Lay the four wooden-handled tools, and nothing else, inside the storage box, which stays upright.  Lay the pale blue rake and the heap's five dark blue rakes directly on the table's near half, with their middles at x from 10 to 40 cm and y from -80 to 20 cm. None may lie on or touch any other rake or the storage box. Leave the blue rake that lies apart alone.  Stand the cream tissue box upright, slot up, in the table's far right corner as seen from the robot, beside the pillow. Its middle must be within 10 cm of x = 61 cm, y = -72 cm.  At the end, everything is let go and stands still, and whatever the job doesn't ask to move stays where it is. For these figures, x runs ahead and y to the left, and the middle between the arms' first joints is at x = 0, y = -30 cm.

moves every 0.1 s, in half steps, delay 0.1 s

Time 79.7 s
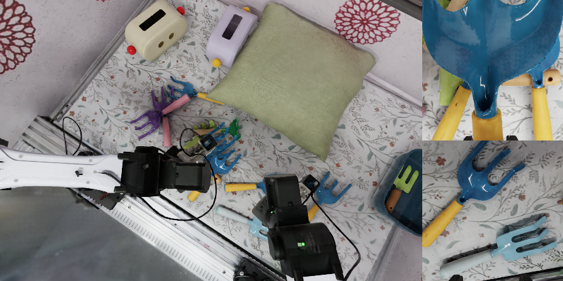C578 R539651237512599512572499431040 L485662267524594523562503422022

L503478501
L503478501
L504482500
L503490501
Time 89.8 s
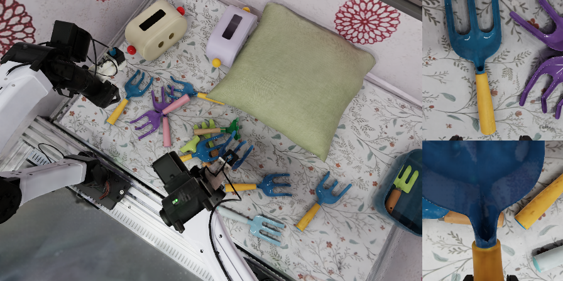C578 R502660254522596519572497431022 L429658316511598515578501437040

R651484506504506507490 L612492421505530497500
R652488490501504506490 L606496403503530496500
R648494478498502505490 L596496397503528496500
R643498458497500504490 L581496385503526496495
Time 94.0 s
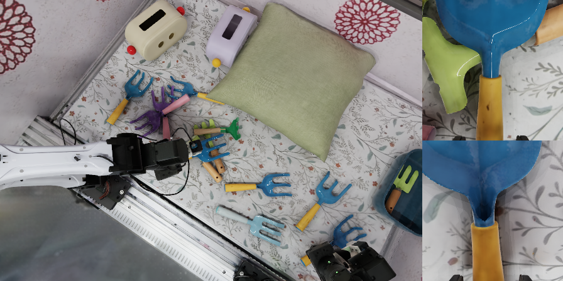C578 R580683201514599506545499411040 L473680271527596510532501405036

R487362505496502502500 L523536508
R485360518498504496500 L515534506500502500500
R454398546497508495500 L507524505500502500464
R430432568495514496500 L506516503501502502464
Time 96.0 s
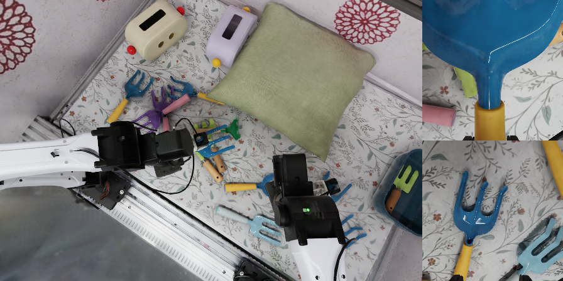C578 R547653245521598507532500405040 L476661272525596510532502405022

R504498498 L503482501
L505482502
L507482501501502493490
L506484499499502494490
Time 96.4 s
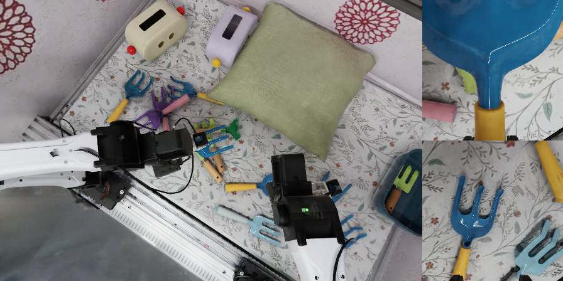C578 R547653244523597506531498405040 L476660273525596510532502405022

L504490498
L503494501
hold
hold
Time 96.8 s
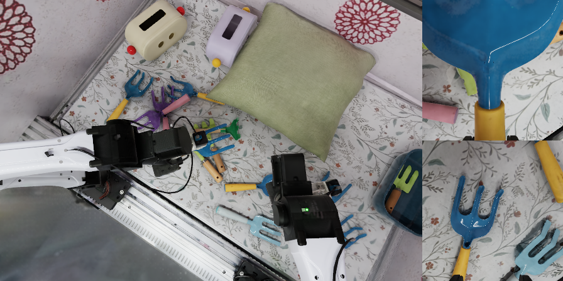C578 R547653244523597506531498405040 L476659273526596510531501405022

hold
hold
R485500518504502503500 L488500516500494500490
R469500535506502506500 L476500531498490501490
R438502570509508509500 L454502566499480503490
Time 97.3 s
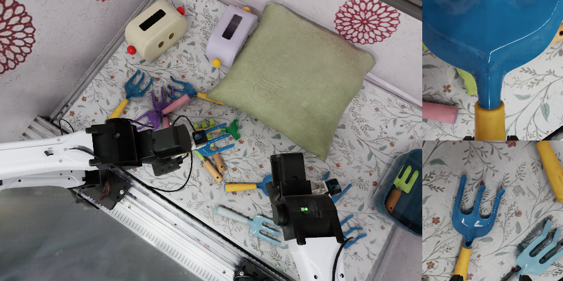C578 R546653245523597506531499405040 L476658274527596510533500405022

R417504594513512511500 L434508588498474505490
R394506615517516514500 L410514602498468508490
R385508622519520517500 L394520602494466510490
R384506625519524517500 L379520591493468508490
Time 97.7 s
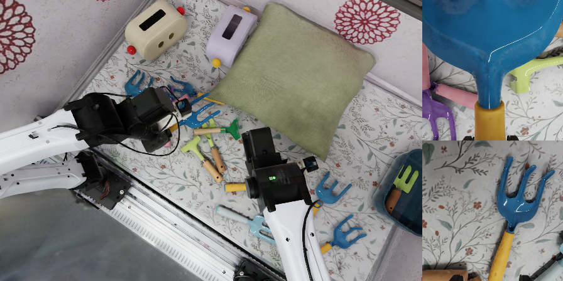C578 R531653263521597512529506405040 L464657294525595517554500416022

R385508622517526518500 L373520581493468508490
R385508622517526518500 L364520561492470507490
R385508620515524519500 L361520546490470508490
R407526601511520517500 L354520525489470506490
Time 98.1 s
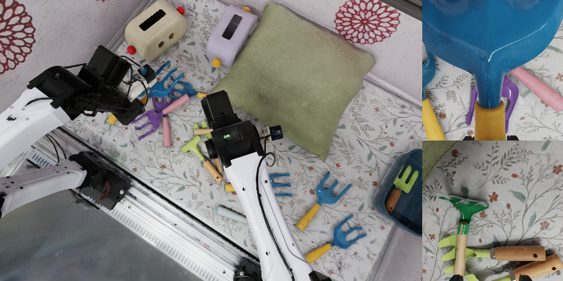C578 R514653284516596522521518404040 L445657308519596521572501431022

R429542582509518516500 L354518512489470504490
R470564537500514509500 L352518492490468503490
R495572512496510505500 L353516482494468501490
R504552498496506505500 L367532473496472500490
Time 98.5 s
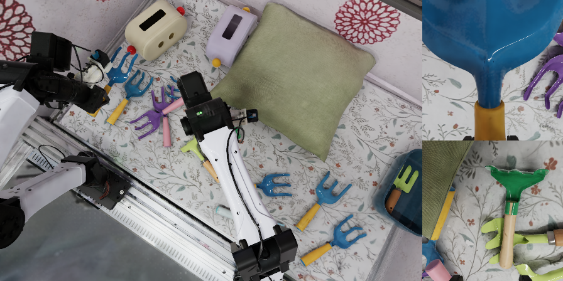C578 R503661297513596526513524404040 L415656313510596525590502456023

R502532499497504504500 L378546469496474502490
R497512504 L422578483501488502490
R497508504 L455598506508500502490
R500510500 L491610512507508501490
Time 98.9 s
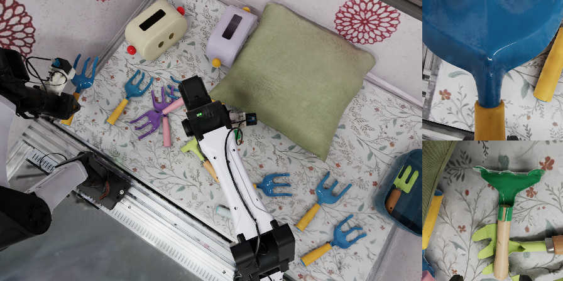C578 R503663296513596525512523404040 L397665309504597525596504471023

R500510500 L503612510504508498490
R499510498 L505590509
R500508496 L507570508503502496490
R503508496 L506552503500502496490
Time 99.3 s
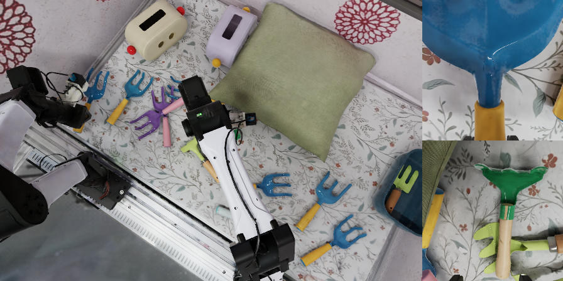C578 R502664296512596525512524404040 L398679308505597523595503468023

R503504496 L509548495497502495490
L510540490496502493490
L512528489497500495490
R503498501 L510520492497500495490
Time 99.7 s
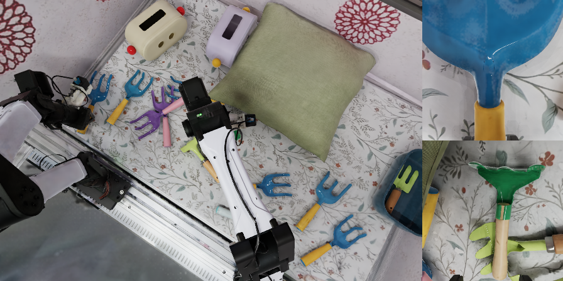C578 R502665296512596524512523403040 L397684308505597523595503468023

L512516493497500495490
L513518491496500493490
L512518489496500493490
L512516489494500494490
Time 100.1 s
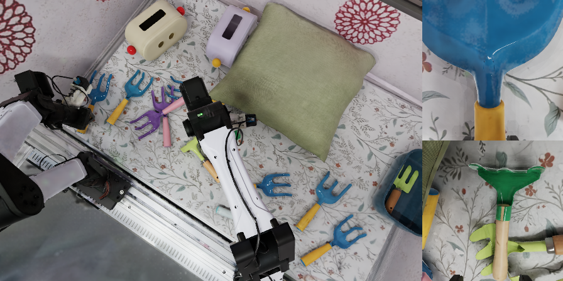C578 R503665296512596524511523403040 L397684308505597524595503468023

L510510492
L504504498
L502500499
hold
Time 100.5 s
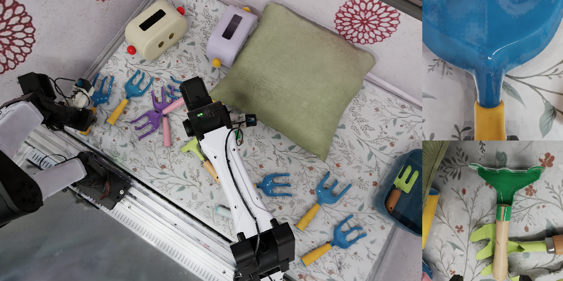C578 R503665296512596524511523403040 L398686307507597522595500468023

R512518489486502492494 L502502499500500500520
R525540475470502482494 L502504499500500500520
R523568496465504478493 L501504497500500500517
R521594514464506476500 L499502498
